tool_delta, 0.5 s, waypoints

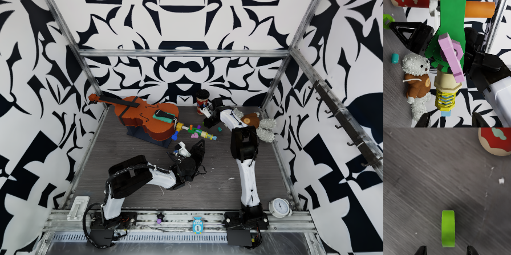R 113 849 692, -31 87 37, 77 0 64, 32. L 63 726 459, 38 0 92, 3 -100 -1, 35. Camera 897, 1 79 61, 100 -1 0

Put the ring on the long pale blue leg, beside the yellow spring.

R501502515499501500499 L500500500500500500501
